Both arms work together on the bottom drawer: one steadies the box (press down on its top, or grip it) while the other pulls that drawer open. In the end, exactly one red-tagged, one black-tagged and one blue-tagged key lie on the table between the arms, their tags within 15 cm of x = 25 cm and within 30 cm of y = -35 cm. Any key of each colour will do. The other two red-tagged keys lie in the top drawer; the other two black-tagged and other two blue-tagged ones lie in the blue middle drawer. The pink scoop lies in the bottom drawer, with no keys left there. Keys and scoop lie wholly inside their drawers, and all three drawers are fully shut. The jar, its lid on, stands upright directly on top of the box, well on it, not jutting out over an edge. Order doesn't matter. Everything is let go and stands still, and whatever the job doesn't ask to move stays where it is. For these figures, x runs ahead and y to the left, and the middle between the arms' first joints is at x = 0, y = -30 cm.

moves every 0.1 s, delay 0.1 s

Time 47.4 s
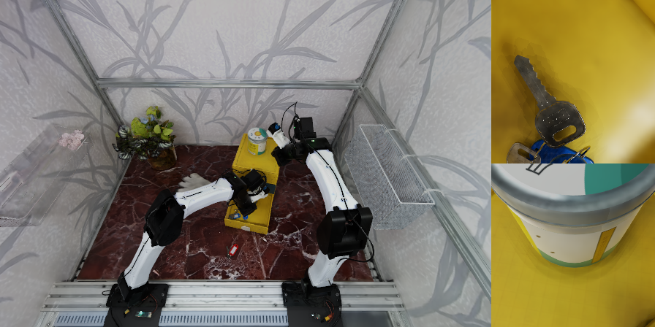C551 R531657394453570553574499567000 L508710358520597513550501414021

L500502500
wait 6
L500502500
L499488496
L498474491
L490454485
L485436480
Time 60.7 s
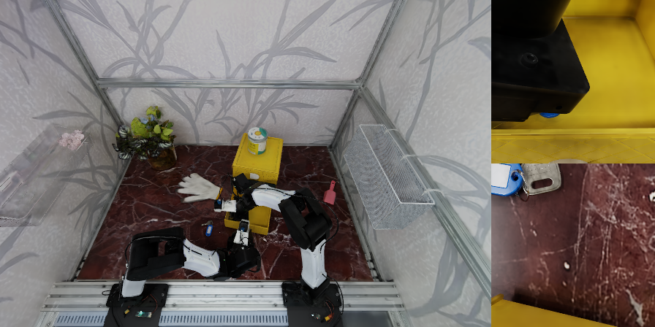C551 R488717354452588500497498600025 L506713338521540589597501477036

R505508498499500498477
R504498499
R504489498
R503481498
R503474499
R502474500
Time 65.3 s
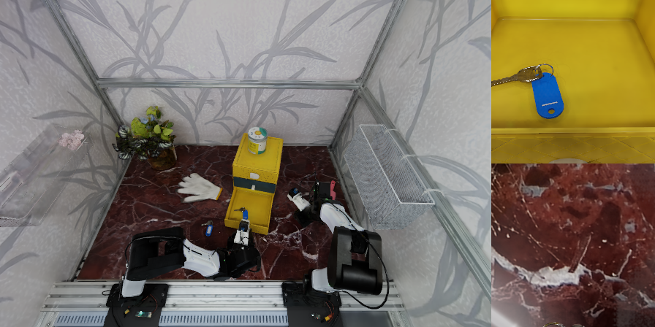C551 R560714355474590535580500559025 L506712338521539590597500477036

R501512505502500501514
R501507505502500501512
R502504504501500500510
R501504501
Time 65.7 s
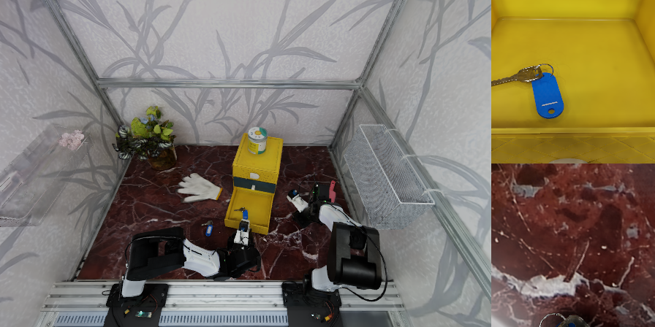C551 R560716356473589538580499560036 L506712338521539590597500477036

R501505500
R501505500
R501504499
R501503499
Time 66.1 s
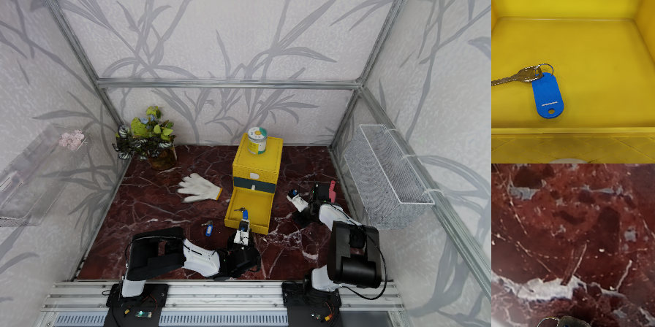C551 R560717356473589537580499560036 L506713338521539590597500477036

hold
hold
hold
hold
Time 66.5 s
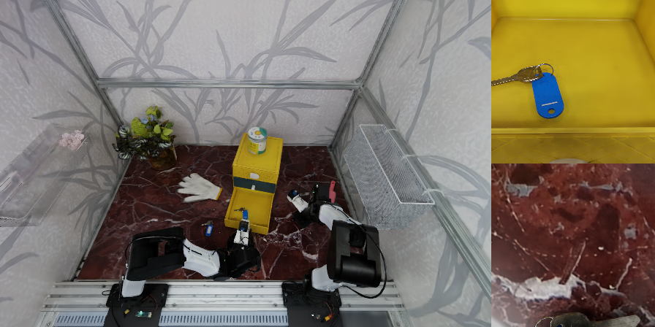C551 R561717356473589537580499560036 L506713338521539590597500477036

hold
hold
hold
hold
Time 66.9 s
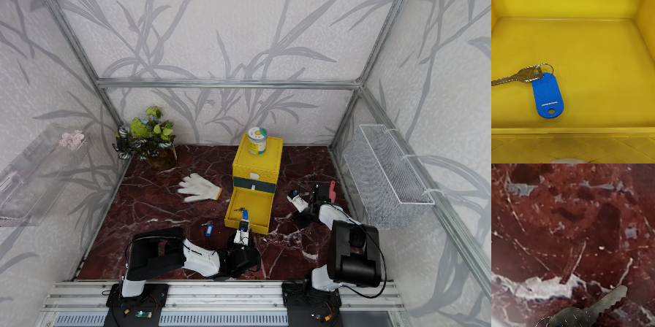C551 R560717356473589537580499560036 L506713338521539590597500477036

hold
hold
hold
hold
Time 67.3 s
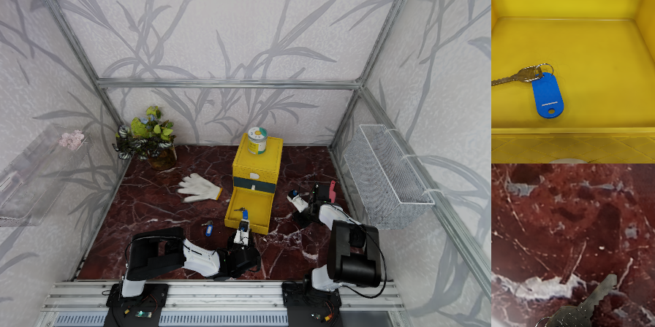C551 R560717356473589537580499560036 L506713338521539590597500477036

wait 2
R499485499 L499500498
R497469499 L499500496
R486448494 L499500496
R476431494 L499500496
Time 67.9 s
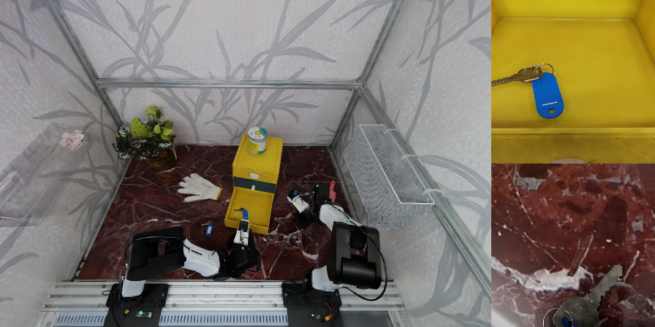C551 R560715355473589536580500560036 L506713338521539590597500477036

R461431489501503500500 L499500497
R453440484496507500500 L499500497
R445462485492514500500 L499500497
R442475491490520499500 L499500498
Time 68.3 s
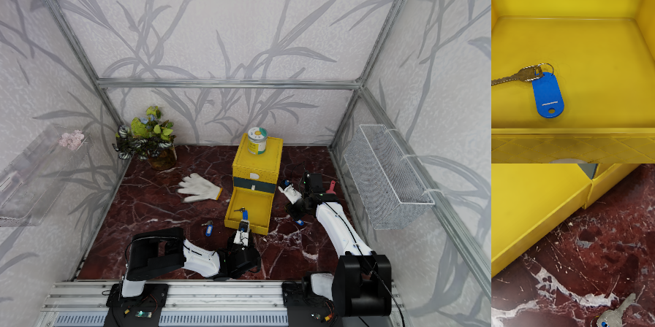C551 R546694354471587539577498563036 L506713338521539590597500477036

R441488498490526498500
R442495506491531497500
R443498512493533496500
R444496514495533496500
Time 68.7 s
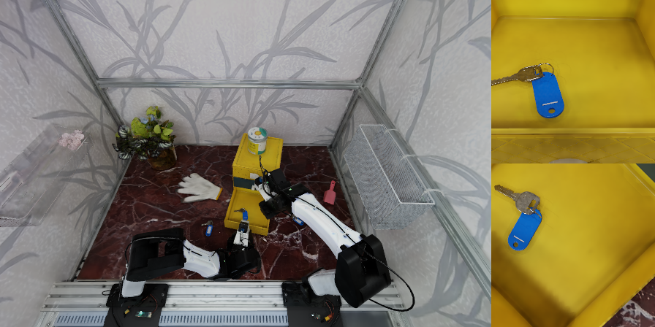C551 R522692352477592531584504554036 L506713337521539590597500477036

R456493514498530497500
R467491512500526497500
R486491508501519497500
R498491506502514497500
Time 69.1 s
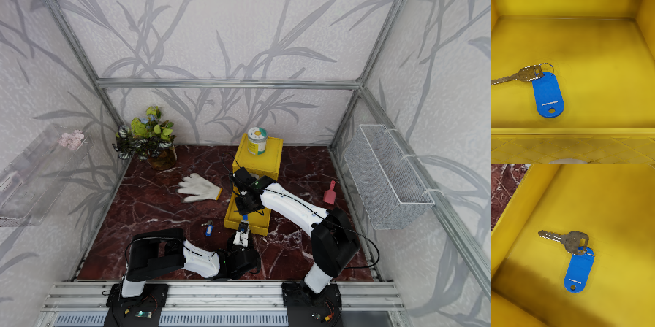C551 R504693354486595528594504535036 L506713337521539590597500477036

R505491504503509498500
R505491504504506498500
R503490505504504498500
R503490505504503498500
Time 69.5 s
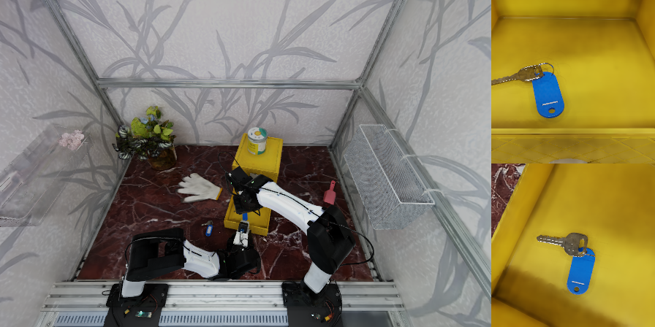C551 R504693354489595529596503528036 L505713337521539590597500477036

R502490505504503499500
R501493504503502499500
R500495502
R499497500
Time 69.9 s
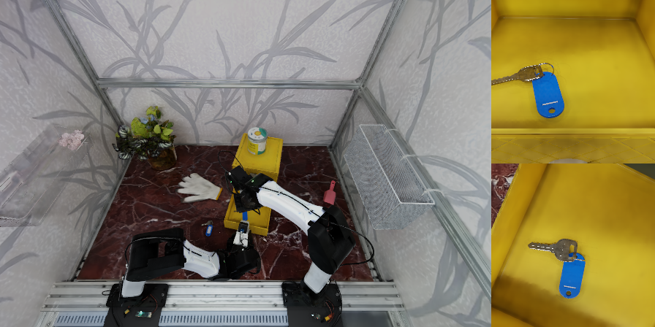C551 R505692356492595531597500525036 L505713337521539590597500477036

R498498500
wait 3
R498511501
R498523502499501500500
R496541504498502500500
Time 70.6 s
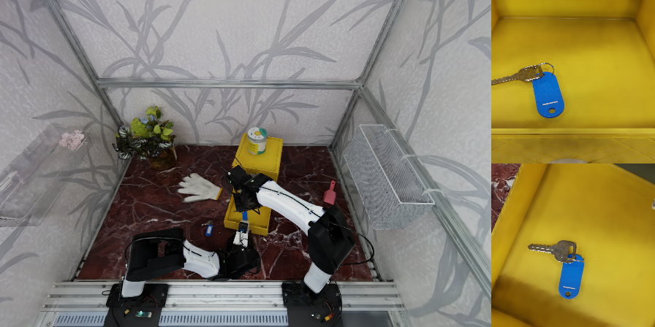C551 R505691356492594532597500524036 L505713337521539590597500477036

R496557505496503499500
R497561505496503499500
R496554505497503500500
R496541505499502502500
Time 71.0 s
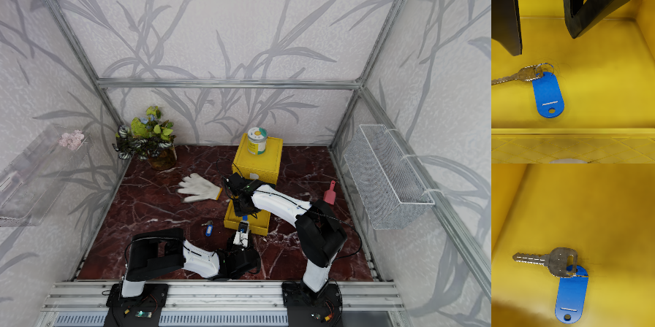C551 R505707356495596529597498522036 L505713337521539590597500477036

R496533505500502503500
R498524502
R499518500
R500514499
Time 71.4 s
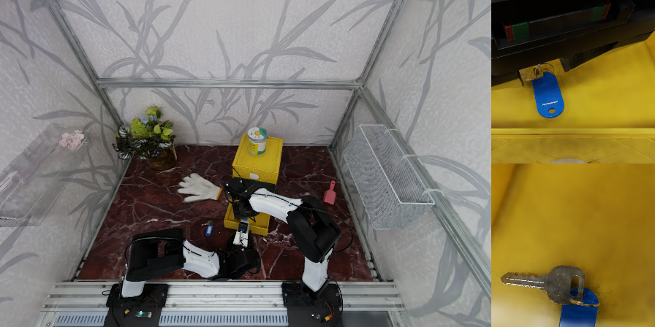C551 R503712358494595530598500521036 L505713337521539590597500477036

R501513498
R502514496
R503514495
R503518495
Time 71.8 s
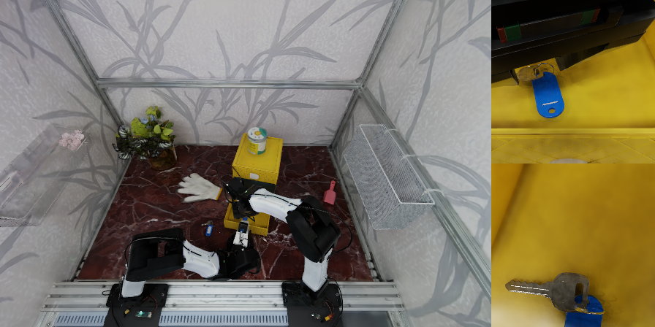C551 R503713358493595531598501521036 L505713337521539590597500477036

R503519496
R501516499
R500513501
R500508501
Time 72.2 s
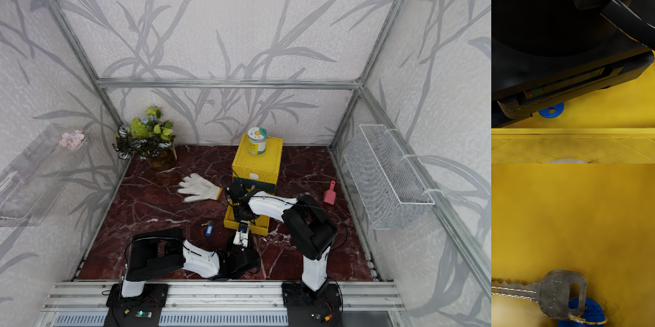C551 R503718357493595529598500521036 L505713337521539590597500477036

R501507500
R502507498499500499465
R503507498499500499465
R503507497499500499481
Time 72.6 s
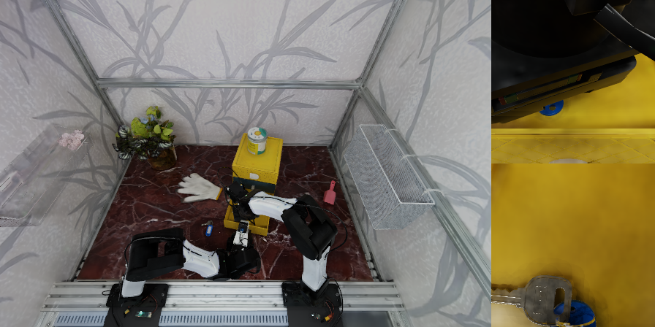C551 R503718358493595530598501521021 L505713337521539590597500477036

R503507497499500499481
R503506497498500499481
R503497497 L502498499
R503487497 L502498499
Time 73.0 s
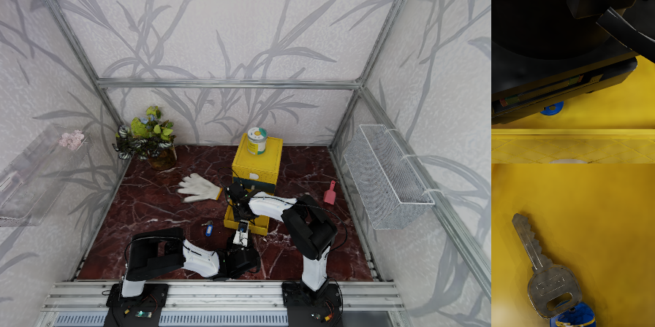C551 R503718358492595531598501521021 L505713338521540589597500477036

R502480497 L502498499
R502472498 L502498499
R500473501 L502498499
R499475503 L501498499
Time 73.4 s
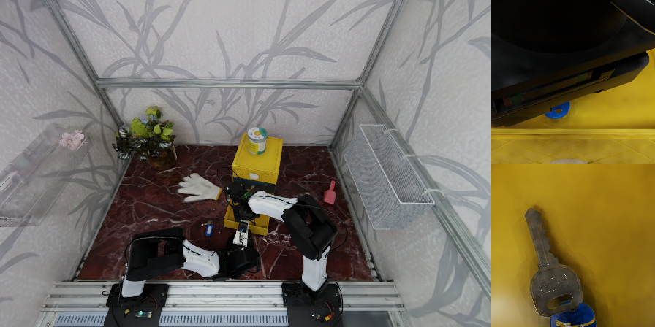C551 R504717356495596527598500521021 L505713338521540589597500477036

R499479503 L501499499
R499480503503500502490 L501499499
R497479505503500503490 L501499499
R497479505503500503490 L501499499
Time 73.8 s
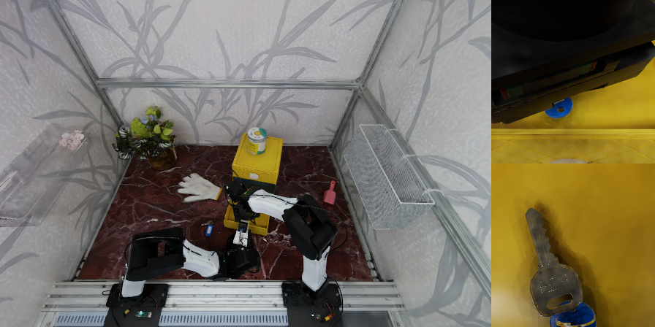C551 R504716356496596526598499521021 L505713338521540589597500477036

R497481506503500503490
R498487505503500502490
R500495502
hold
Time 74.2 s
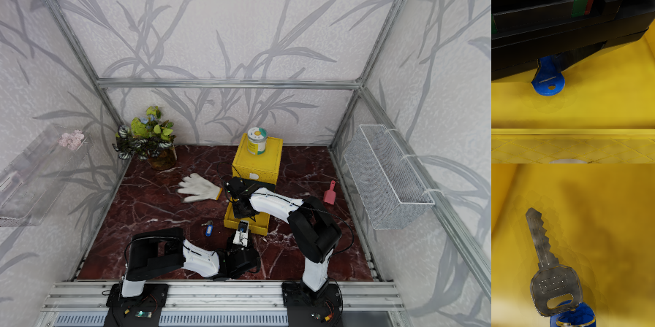C551 R503711357493595529598501521021 L505713338521540589597500477036

R501502499
hold
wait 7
R500486499 L500499500500499500516
R500471499 L500499500500499500516
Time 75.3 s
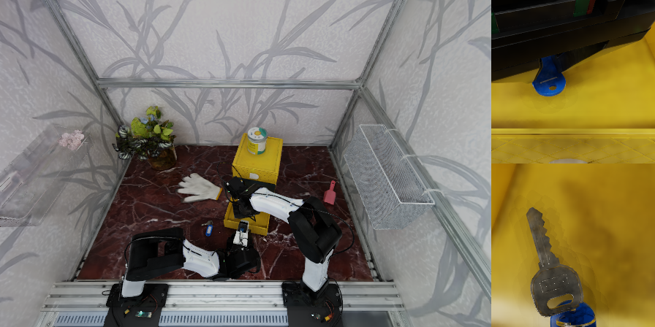C551 R503711357493596529598501521021 L505713338521539590597501477036

R507450497501495500490 L500499500500499500515
R513432496503490502490 L506512495493505498500
R531439491504478502490 L508522493490507499500
R544454488503468502490 L508523492490507499500
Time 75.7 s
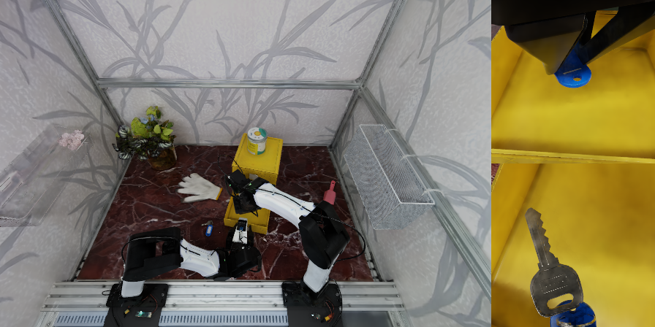C551 R505697357490594532597502526021 L503707340514531594599503485051

R552474484503461500490 L508523492490508499500
R551488479502455499490 L508522492491508500500
R546491478502451500490 L506510484491507501500
R541488479503448502490 L503496476493506501500
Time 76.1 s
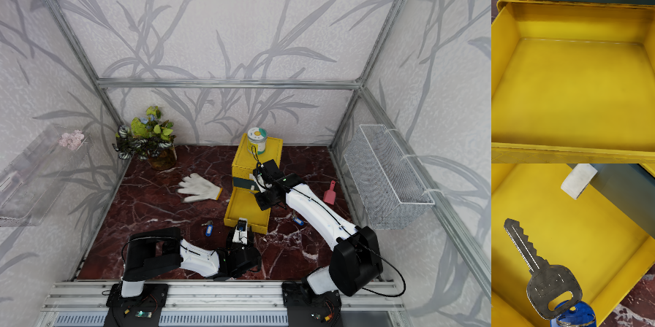C551 R527684356478592533583500556021 L504709339516535592598501483051

R539486479503447504490 L502470483494504501500
R537485476503446504490 L505443491496503498500
R528484478503450505490 L510445521497501497500
R519482481504455507490 L514461544497501499500
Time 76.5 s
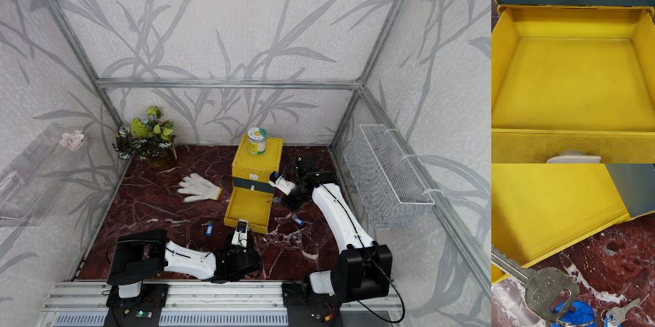C551 R543681353468591525558498581021 L504699335518537591598501481051

R504490484501466507490 L513489562497502503500
R494496485499477507490 L516503567497505505500
R488497488498486506490 L524508560497508504500
R488496492498492506490 L529504555498509502500
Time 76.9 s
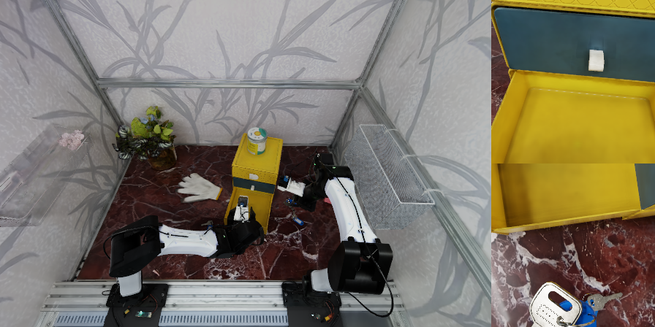C551 R549678350460590517532496595021 L505694358511539592599502488051

R490496495498495506490 L529497544499510499500
R491497496498497506490 L527495536500509498500
R492497498498498505490 L523497528500508498500
R495499499498499503490 L522498525499508499500
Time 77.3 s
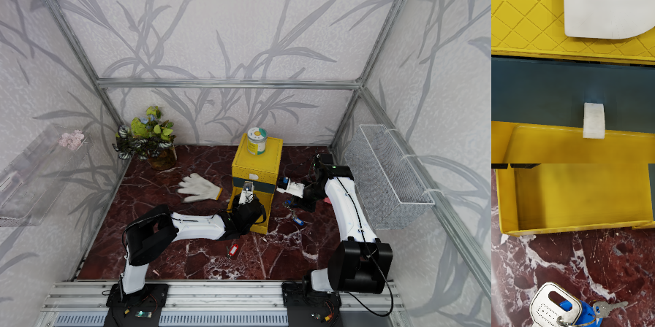C551 R547677349457589515528498596021 L509694370512539591599502486051

R497499500 L519499521499507499500
L516498518500507498500
L513500511499506499500
L513501506499506499500
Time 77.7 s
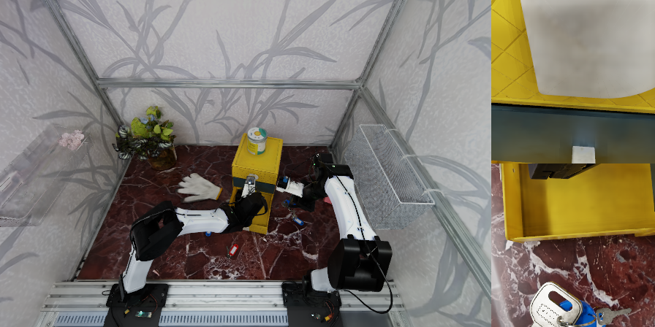C551 R546677349455588514528499596020 L511694376514539591599502484051

L513499504500506499500
L512499503500505499500
L511499503500505499460
L511499503500505498460
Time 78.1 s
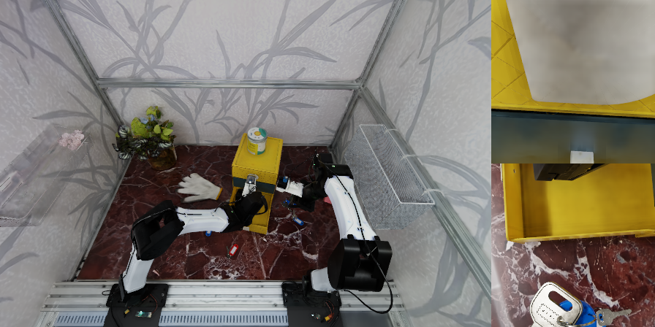C551 R546677349455588514528499596020 L512694376515540591599502483033

L509499503500504498467
L505498503500502499487
L505498501500502499488
L504499500500502499488
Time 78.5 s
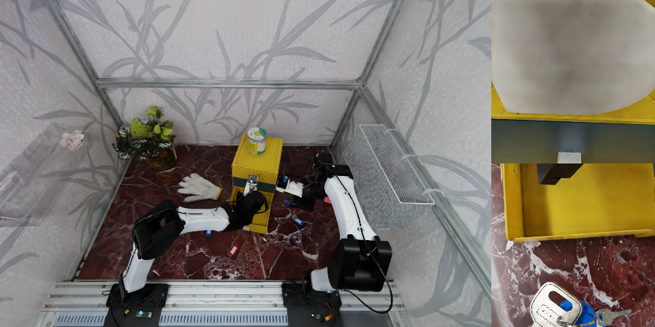C551 R546677349455588514527499596020 L513694377517540590598502481012

L502499492
L500498483
L497499471
L492499461
L490500449
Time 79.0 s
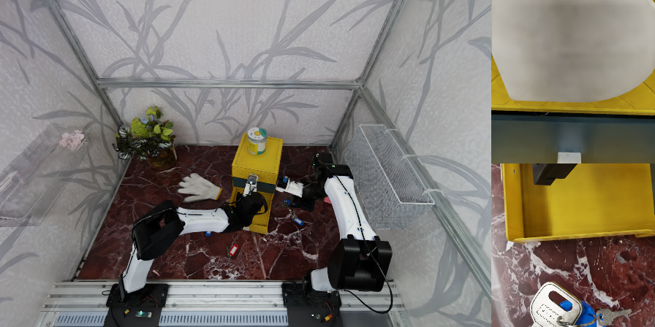C551 R546677349455588514528499596020 L513694375518539590598502480012

L489500444
L488500442
L488500441
L488500440
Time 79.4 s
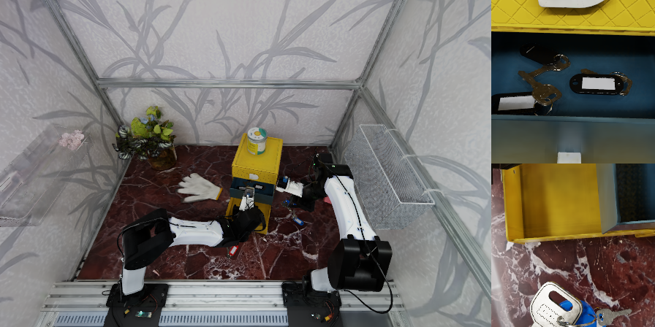C551 R546677349455588514528499596020 L509694360517539591598502481012

L487500440
L488500447
L489500454
L492499469
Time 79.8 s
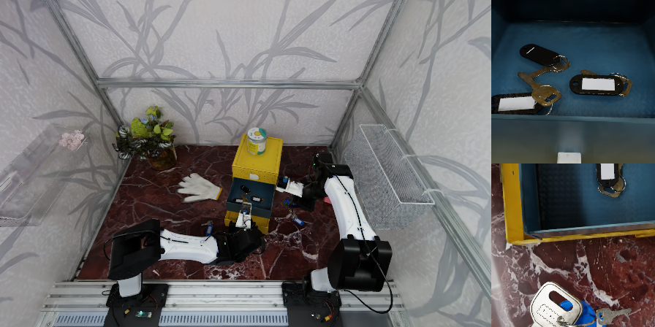C551 R546677349455588514528499596020 L507694344517538591598502482012

L494499479
L495499487
L495499489
L495499489
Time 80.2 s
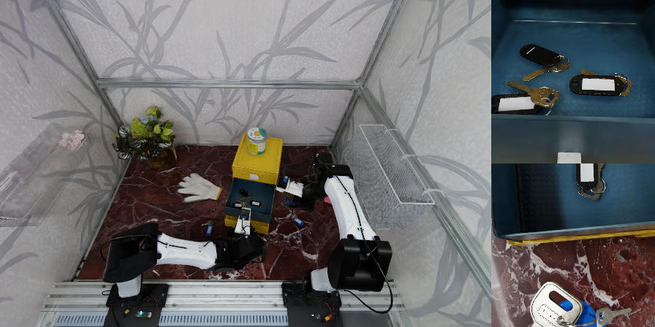C551 R546677349455588514528499596020 L506694341516538591598502482012

L495499489
L496499491
L498499495
L499499498
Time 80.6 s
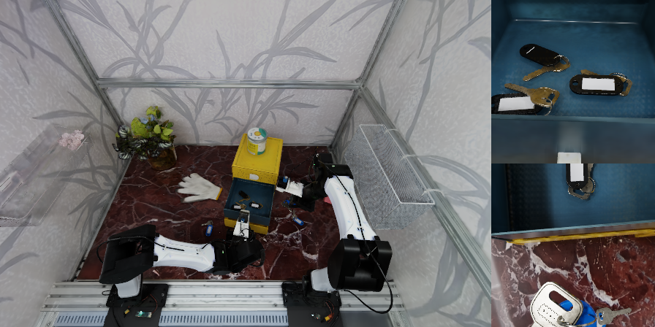C551 R546677349455588514528499596020 L505694339517538591598502481012

hold
hold
hold
hold
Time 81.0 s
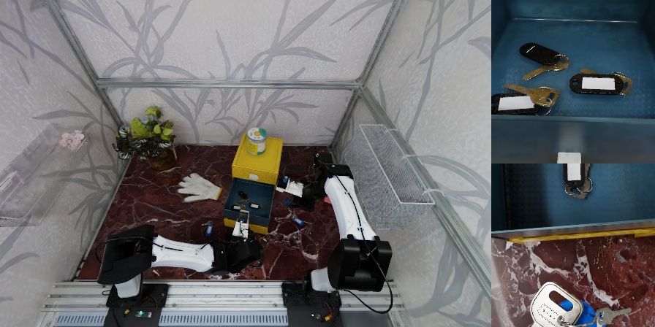C551 R546677349455588514528499596020 L505694338517539591598502481012

hold
R484499503
R469498507500498500490
R450496512500498501490 L501499501
R441495520501499501490
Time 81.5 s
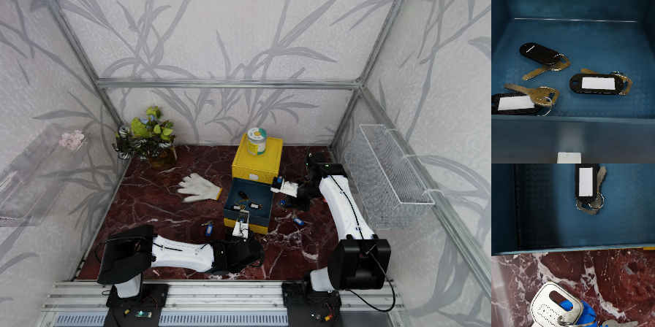C551 R537676349454588510523501597020 L505694338517539590598502480012

R437494524502501501490
R436494526502502501490
R436494527503503501490
R436494527503503501490
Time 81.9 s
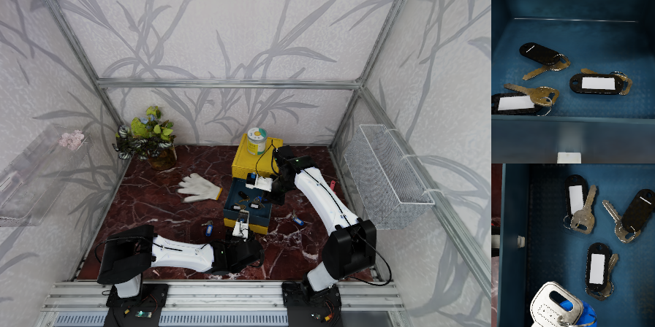C551 R517675353454589507517502599020 L505694338517539590598502480012

R448512524503504501490
R460529521502504502490
R480541516502505501490
R491545513502504501490
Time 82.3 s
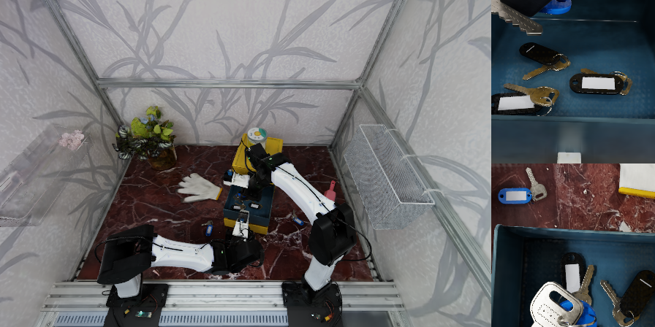C551 R500679357454589506516501599020 L505694338517539590598502480012

R497538511503503501490
R497530512504502502490
R497522512505502502490
R497519510504501502490
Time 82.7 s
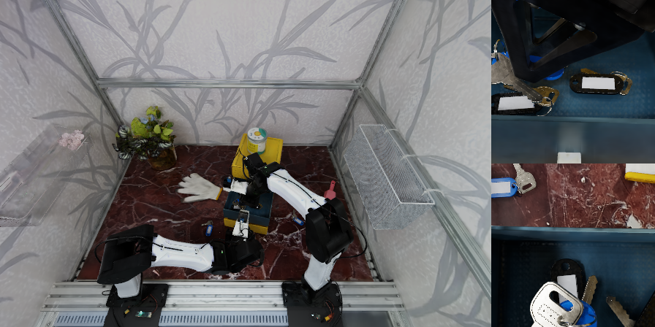C551 R499692358455589507518502598020 L505694338517539590598502480012

R498514508503501501516
R499510507503501501516
R500507505502501501514
R501507504
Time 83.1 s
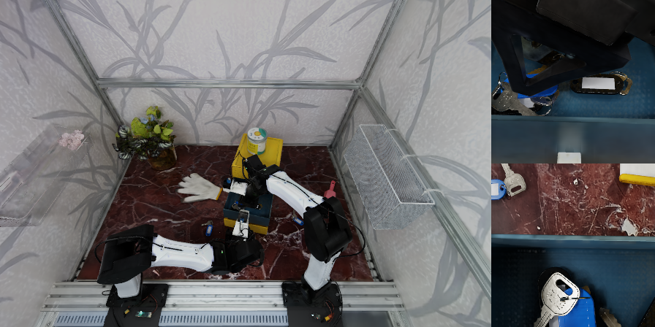C551 R499693359454588508519501598035 L505694338517539590598502480012

R502507503
R502507502
R501505502
R500503502
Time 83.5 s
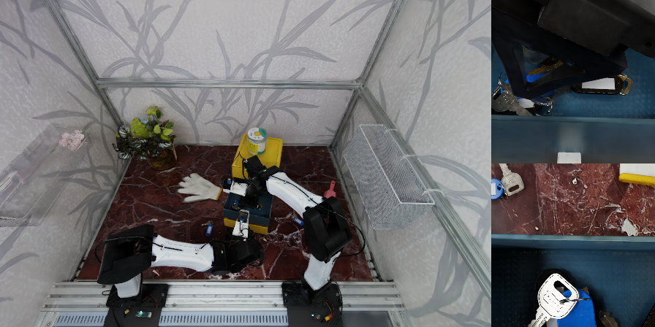C551 R499695359454588508519500598035 L505694338517539590598502480012

R500501502
hold
hold
hold
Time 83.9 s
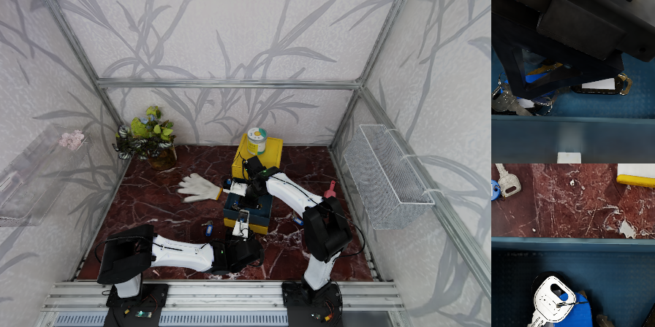C551 R498695360453588509519499598035 L505694338518539590598502480012

hold
R501486499
R502471499
R515466497498503494511
R528465496498506489511
R544477490495509482506
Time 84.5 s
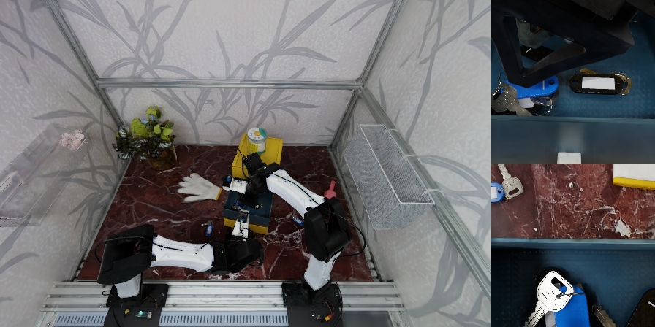C551 R500690361456589509520500598042 L505694338518539590598502480012

R553486485493510478500
R551488485494509479500
R546487486495508481500
R532486490498506488500
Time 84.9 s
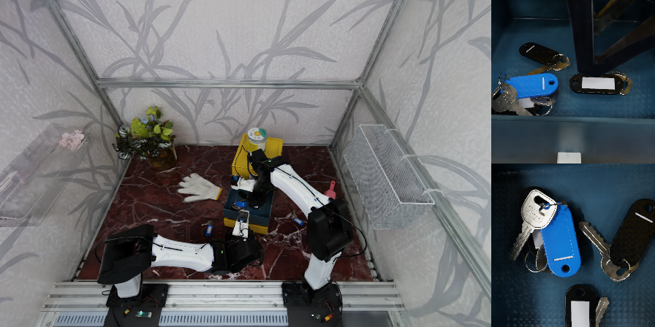C551 R514689358477597505530502595045 L505694338518539590598502480012

R519485493500503493500
R510485495501501497500
R505484497
R503484498
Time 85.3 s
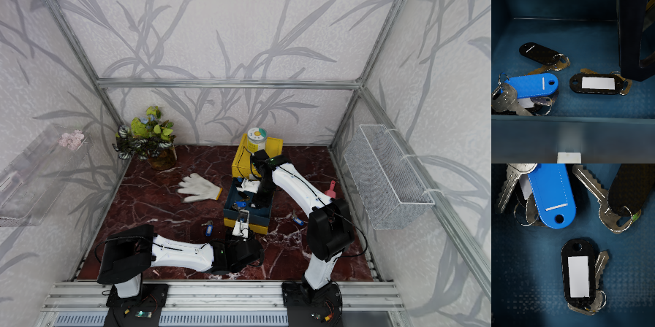C551 R518689357483599504532502595045 L505694338518539590598502480012

R502484498
R502486499
R502491498
R501497499
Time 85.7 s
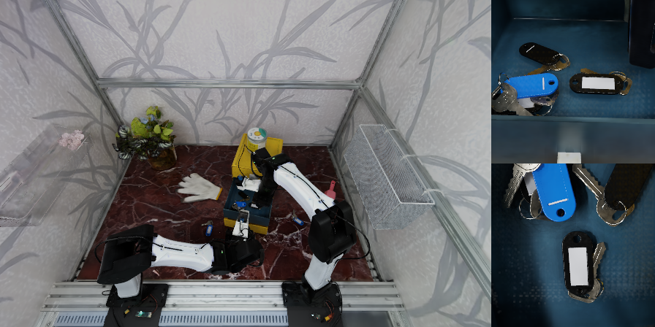C551 R519686357483598506532500595045 L505694338518539590598502480012

hold
hold
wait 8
R492508504501502502500
R486515508502505504500
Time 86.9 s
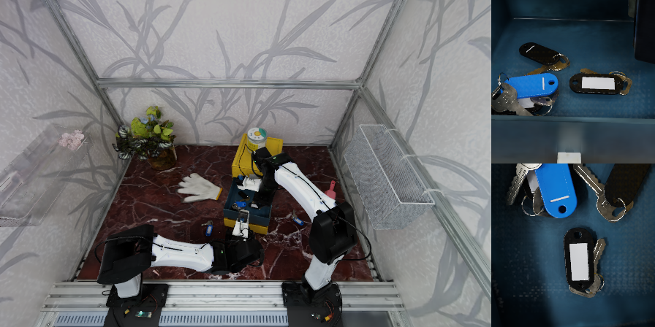C551 R519685356483598506532500595045 L505694338518539590598502480012

R481525510502506506500
R479533510501506506500
R482533506500504505500
R485530504500502504500
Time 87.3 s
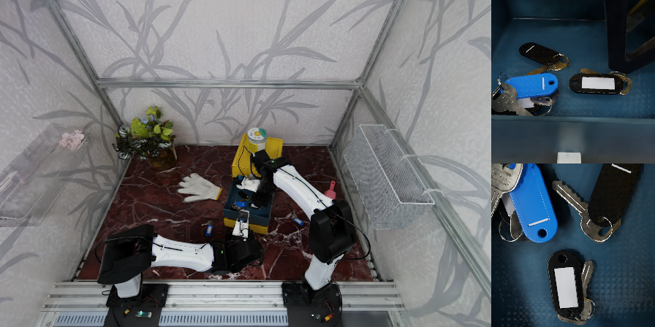C551 R517691359480598510538498592045 L505694338518539590598502480012

R489520502500501504500
R491512501500500503500
R491508500
R493508498
